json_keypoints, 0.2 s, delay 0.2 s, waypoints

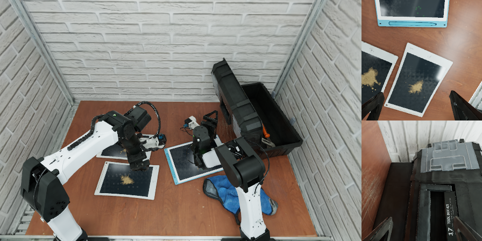R 498 -212 140, 88 -48 -2, 5 5 100, 80. L 281 93 159, 5 -17 -98, -95 -31 1, 89. Camera -122 -52 885, 63 0 -77, 0 -100 1
{"right": {"points": [392.6, -154.8, 142.9, 495.4, -214.7, 90.7, 500.6, -209.3, 190.2]}, "left": {"points": [274.7, 114.0, 276.6, 229.0, 76.0, 158.9, 332.7, 110.3, 158.3]}}

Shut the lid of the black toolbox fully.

{"right": {"points": [398.8, -165.2, 133.0, 502.2, -230.6, 89.2, 500.9, -223.1, 188.6]}, "left": {"points": [274.4, 113.6, 276.9, 228.4, 76.0, 159.2, 332.5, 110.1, 158.6]}}
